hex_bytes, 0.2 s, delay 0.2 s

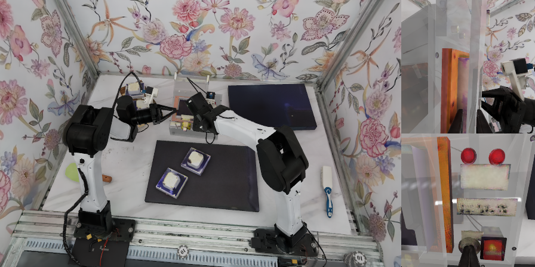R 27 768 554, 0 82 58, 99 7 -10, 0. L -107 746 600, 96 4 28, 15 -90 -40, 16. Camera 865, 0 83 55, 100 -1 0

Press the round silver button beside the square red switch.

8A17D96CB86587B82AFFF8008537ED800800800D6B
